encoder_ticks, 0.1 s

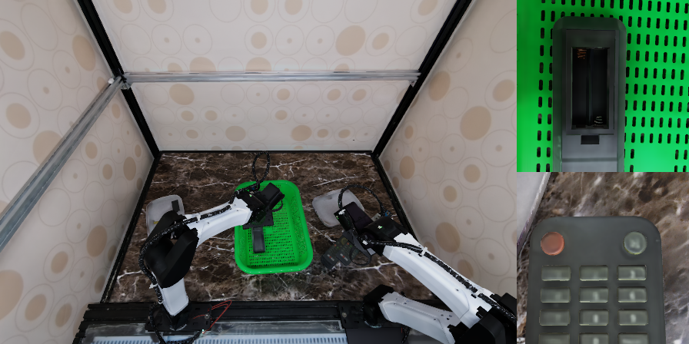R joints 29 59 45 -63 31 75, 207 -291 142, 42 -36 -83, -75 -66 -9, 47. L joints -46 102 73 -44 -14 -50, 300 54 99, 38 -5 -92, 10 -99 9, 63. Camera -129 65 881, 65 -1 -76, -1 -100 1
2376,2722,2564,1333,2406,2905,47,1528,3204,2877,1553,1890,1477,63

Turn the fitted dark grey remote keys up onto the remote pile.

2371,2733,2559,1301,2433,2900,2,1524,3216,2876,1536,1869,1472,62
